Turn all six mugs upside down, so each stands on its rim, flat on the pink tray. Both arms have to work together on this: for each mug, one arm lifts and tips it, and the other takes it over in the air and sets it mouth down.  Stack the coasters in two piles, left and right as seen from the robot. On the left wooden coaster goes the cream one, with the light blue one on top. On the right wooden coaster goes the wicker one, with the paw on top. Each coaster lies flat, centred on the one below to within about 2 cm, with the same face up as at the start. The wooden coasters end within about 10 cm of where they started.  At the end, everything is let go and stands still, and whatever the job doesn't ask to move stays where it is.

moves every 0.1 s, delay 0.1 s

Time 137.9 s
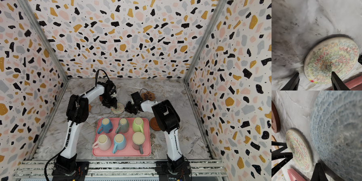C549 R483719386440575526573565480000 L458718389523597491593475474056

R503509499 L502510501
R504509498 L502510501
R504509498 L502510501
R504509498 L502510501
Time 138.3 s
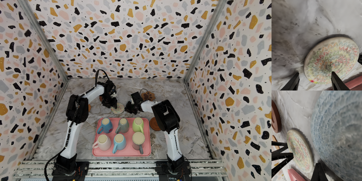C549 R483719386439575526572566480000 L458718389524597492593475474056

R504509498499499497500 L502510501
R504508498499500497500 L502510501
R504508498499500497500 L502510501
R504508498498501497500 L502510501
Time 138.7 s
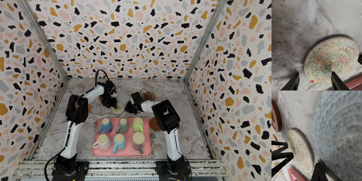C549 R483719386438574526572566481000 L458718389524597492593475474056

R503508498498501497500 L502510501
R503508498498501498500 L502510501
R503507498498501498500 L502510501
R503507498498501498500 L502510501
R503507498498501497500 L502510501
R503507498498501497500 L502510501
R503507498498501497500 L502510501
R503507498498501497500 L502510501
R503507498498501497500 L502503505
R503507498498501497500 L502496509
R503507498498501498500 L509500507
R503507498498501497500 L514504503
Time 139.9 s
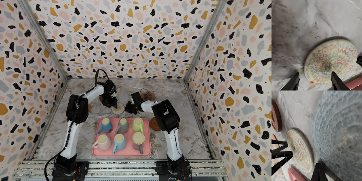C549 R483719386438574526572566482000 L459717392525597495593475473056

R503507498498501497500 L514509495496500501500
R503507498498501497500 L515509494496500502500
R503507498498501497500 L514505495497499501500
R503507498498501497500 L512504494497499501500
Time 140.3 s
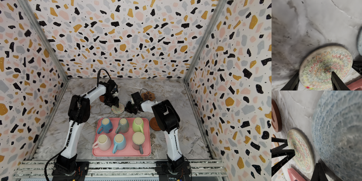C549 R483719386438574526572566482000 L463718391525597495593475473056

R503507498498501497500 L508504495497499501500
R503507498498501497500 L509502494497499501500
R503507498498501497500 L512501493
R503507498498501497500 L514500492
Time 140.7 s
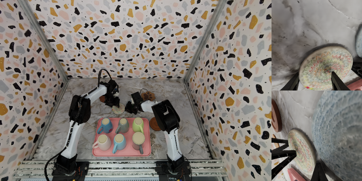C549 R483719386438574526572566482000 L463718391524597495594476474056

R503507498498501498500 L515499491
R503507498498501497500 L515499491497501499500
R503507498498501497500 L515499492497501498500
R503507498498501497500 L515499492497501498500
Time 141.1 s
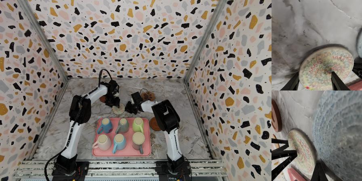C549 R483719386438574526572566482000 L463718391522598495594478475056

R503507498498501497500 L515499492497501498500
R503507498498501498500 L515499492497502498500
R503507498498501497500 L515499492497502497500
R503507498498501497500 L514499493497502497500
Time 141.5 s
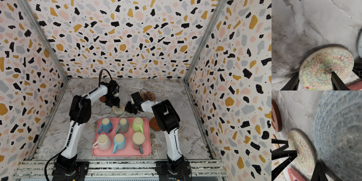C549 R483719386438574526572566482000 L463718391521598495595479476056

R503507498498501497500 L514500493498502496500
R503507498498501497500 L513499494498502496500
R503507498498501497500 L513499496499502496500
R502507497498501497500 L512499496499501496500
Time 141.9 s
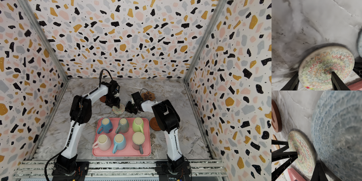C549 R483719386438574526572567481000 L463718390520598494595479476056

R502507498498501497500 L511499497499501496500
R502507498499501497500 L510499497499501496500
R502507498499501497500 L510499497499501496500
R502507498499501497500 L510499497499501496500
R502507498499501497500 L510499497499502496500
R502507498499501497500 L510499497499502496500
R502507498499501497500 L510499497499502496500
R502507498499501497500 L510499497499501496500
R502507498499501497500 L510499497499501496500
R502507498499501497500 L510499497499502496500
R502507498499501497500 L507490497499502496500
R502507498499501497500 L504482498499502496500
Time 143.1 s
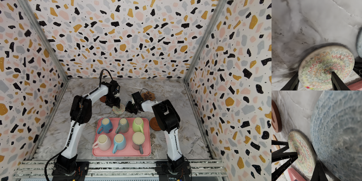C549 R484719386438574525572567481000 L464718390520598494595479476056

R502507498499501497500 L505474497499502494500
R502507498499501497500 L506470497499502492500
R502507498499501497500 L508468496497502488500
R502507498499501497500 L510464495497502485500
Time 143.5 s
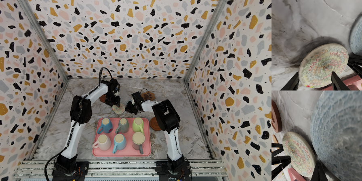C549 R484719386438574525572567481000 L464713390520598493595479476056

R502507498499501497500 L512462495496502480500
R502507498499501497500 L514464494495502477500
R502507498499501497500 L515465494495502475500
R502507498499501497500 L517467494496502475500
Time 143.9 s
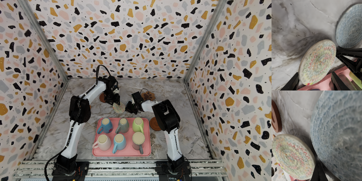C549 R484719386438574525572567481000 L466706390532594489592467478056

R502507498499501497500 L516476494497502479500
R502507498499501497500 L504485498500502487500
R502507498499501497500 L489495505502499494500
R502507498499501497500 L480500508503498499500
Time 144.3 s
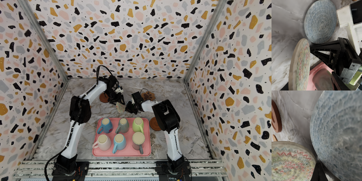C549 R484719386438574525572567481000 L477701385552583481580444478056

R502507498499501497500 L476499510504497501500
R502507498499501497500 L474496511505497503500
R502507498499501497500 L473496511505497504500
R502507498499501497500 L471495511506497505500
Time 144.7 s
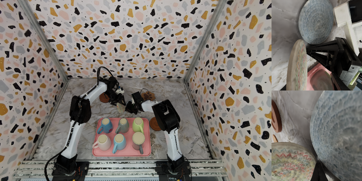C549 R484719386438574525572567481000 L479702384555581479578441478056

R502507498499501497500 L471495511506497505500
R502507498499501497500 L474495511505497505500
R502507498499501497500 L482493509505498504500
R502507498499501497500 L491495505504500504500
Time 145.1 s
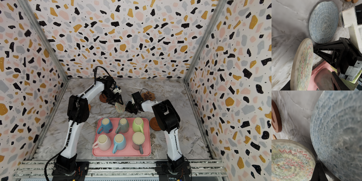C549 R484719386438574525572567481000 L473702387555582482579442480056

R502507498499501497500 L498498500502501503500
R502507498499501497500
R502507498499501497500 L501501498
R502507498499501497500 L501500499
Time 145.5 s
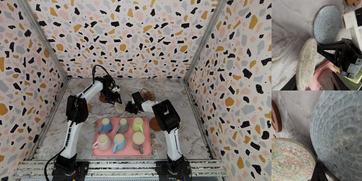C549 R484719386438574525572567481000 L471701388553584485581445478056

R502507498499501497500
R502507498499501497500
R502507498499501497500
R502507498499501497500
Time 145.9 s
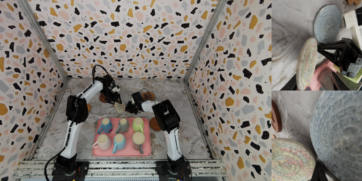C549 R484719386438574525572567481000 L471701388552584484581445478056

R502507498499501497500
R502507498499501497500
R502507498499501497500 L501502500
R502507498499501497500 L501502500
R502507498499501497500 L504503499499500496500
R502507498499501497500 L507504498498500492500
R502507498499501497500 L507504498498500492500
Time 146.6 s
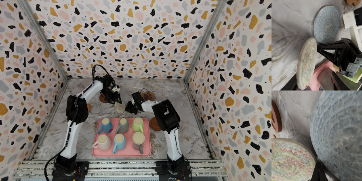C549 R484719386438574525572567481000 L471701388553583485580445478056

R502507498499501497500 L506507497497500491500
R502507498499501497500 L505507498498500490500
R502507498499501497500 L504509499497500489500
R502507498499501497500 L502507500498500491500
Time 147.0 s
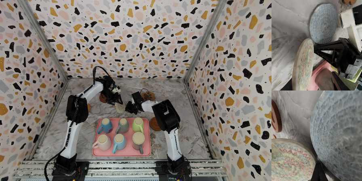C549 R484719386438574525572567481000 L473703387558580482577439479056

R502507498499501497500 L501503502500500493500
R502507498499501497500 L500504501499500495500
R502507498499501497500 L500504500499500496500
R502507498499501497500 L500504499499500497500
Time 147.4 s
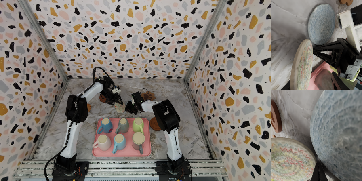C549 R484719386438574525572567481000 L473703387561577482574436479056

R502507498499501497500 L499504500499499497500
R502507498499501497500 L499504500
R502507498499501497500
R502507498499501497500
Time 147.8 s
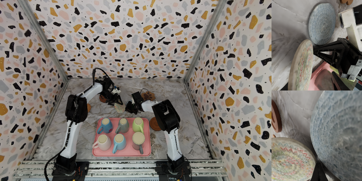C549 R484719386438574525572567481000 L473704387563575481573434480056

R502507498499501497500
R502507498499501497500
R502507498499501497500
R502507498499501497500
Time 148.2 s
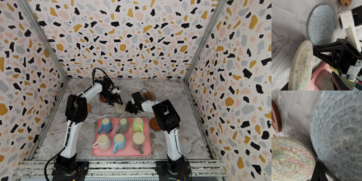C549 R484719386438574525572567481000 L473704387564575482572434479056

R502507498499501497500
R502507498499501497500 L499499499499500501460
R502507498499501497500 L499499499499500501460
R502507498499501497500 L499499499499500501462
R502507498499501497500 L500499499500500500483
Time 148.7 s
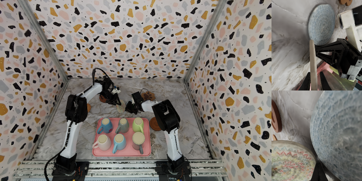C549 R484719386438574525572567481000 L472705387562576482574436480008

R502507498499501497500 L503497499500501499493
R502507498499501497500 L507497497500502498494
R502507498499501497500 L505498498500501499494
R502507498499501497500 L503498500
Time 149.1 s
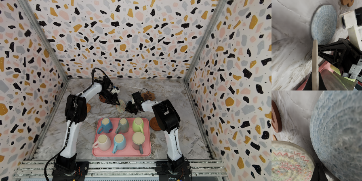C549 R484719386438574525572567481000 L472704387563575482573434481007

R503501497499501497500 L494487505500498498494
R505495497499501497500 L486476510500495497494
R506490497499501497500 L479470514500493496494
R508483495499501497500 L468478521500488495494
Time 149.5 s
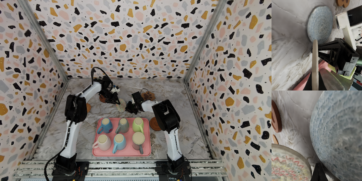C549 R484719386438574525572567481000 L472701388565574482571432481007

R510475494498501497500 L459486526499484494494
R511470494499501497500 L461492525499485494494
R512463495 L462495526500484493494
R512455498 L464496526501485492494
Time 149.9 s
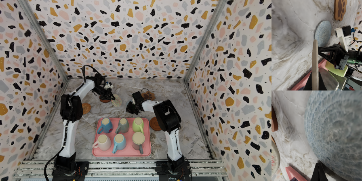C549 R487719384442578522575562478000 L461697396572569492568427493007

R509450500504500502500 L467497525501486492494
R509447511505498499500 L464495528502485492494
R509448520506495495500 L462496530502484491494
R508450525506493492500 L464499528502485492494
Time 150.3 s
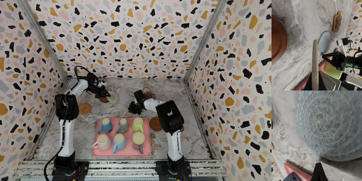C549 R492715383446582519578557476000 L452696403577563501563423501007

R511459523505492490500 L462501529502485492494
R515474515500491487500 L462502530501485491494
R517482509497491486500 L463504529501486491494
R513482505498493490500 L472508522500489493494
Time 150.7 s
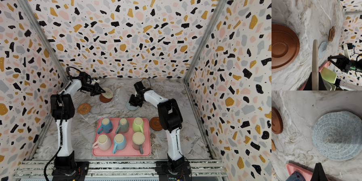C549 R495707391454587518586549484000 L442693411581556514556417508007

R514477506498492490540 L482512515499493496494
R514474507498491490540 L492515510499496498494
R513473512498491491540 L495517506498498499494
R514475508498492492517 L496518505
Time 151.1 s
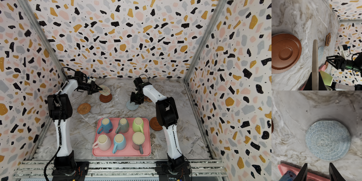C549 R499705396464593511593537490045 L437691414583552520551415510007

R514478502497493493510 L495519505
R511479499497494494500 L495519505
R509479499498494495500 L495517504
R506479498499496497500 L496510503
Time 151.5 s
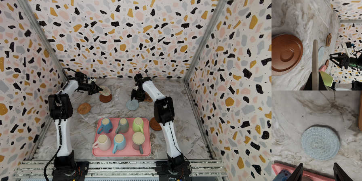C549 R502703398471595506595529494055 L437694415583552519551415512007

R506479498499496497500 L496502502
R507479500499497497500 L496499501
R507478503499496497500 L497499500
R506480500499497499500 L498500499
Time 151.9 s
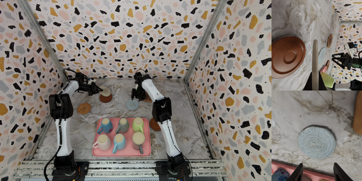C549 R503702401476597503597524499055 L436695416583552520551415512007

R505482495
R504483490
R501482493
R499481496
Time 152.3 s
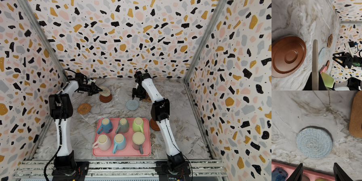C549 R505702400477597500597523500055 L436696416583552520551415513007

R499481497
R499481498502501502500
R498481500503501502500
R498482501504501503500
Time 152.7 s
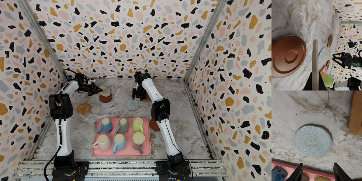C549 R505702399478598498598522500055 L436696416583552520551415513007

R497483502504501503500
R497487502503501502500
R497494503
R498501502
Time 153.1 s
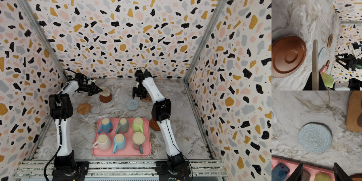C549 R505697399477597502597523500055 L436696416583552520551415513007

R499506499
R499508499
R500508498
R500508498
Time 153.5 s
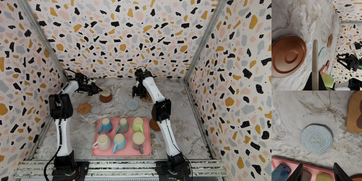C549 R505696400476597503597524500055 L436696416583552520551415513007

R500508499
R500508498
R500507499
R500507499
R500505499
R499502501
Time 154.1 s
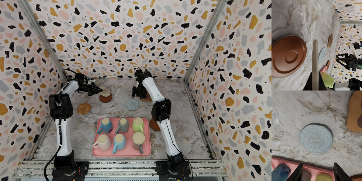C549 R505697399476597501597524500055 L436696416583552520551415513007

hold
hold
L501511497
L502524494499500500494
L501533495499500500494
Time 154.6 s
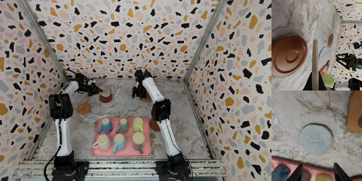C549 R505698399476597501597524499055 L436698414583553519551415514007

L501534501500500500494
L500524506
L500521507
L500520504501500500540
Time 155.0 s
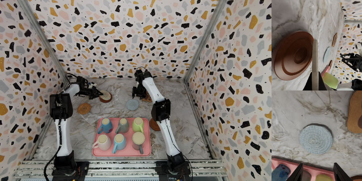C549 R505698400476597501597524500055 L436704413583553519551415515007

L500519503499500500540
L501517502499500500537
L500516502498500500511
L501517502498500500506
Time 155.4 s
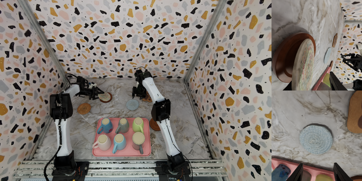C549 R505698400476597501597524500055 L436705413583553519551415514052

L501517502
L500516502
L500513501
L498503503499500505500
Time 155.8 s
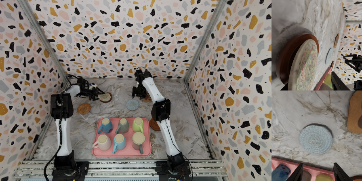C549 R505698400476597502597524500055 L436709413583553519551415515055

L495494506501500510500
L492492505500500515500
L489497500498501518500
L485503493494501520500
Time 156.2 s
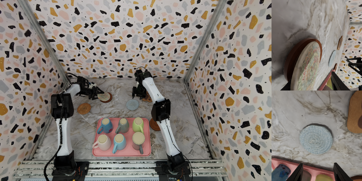C549 R505698400476597502597524500055 L434708416576562520560421515055

L480506489492501521500
L471505488492499518500
L465502487493499516500
L468487487495499511500
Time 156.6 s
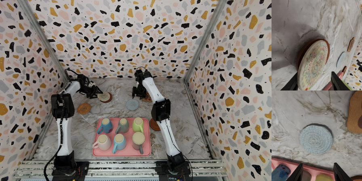C549 R505698400476597502597524500055 L430709415566574517571432518055

L471473489498499507500
L478465490499500504500
L487470490
L502477490501501502500
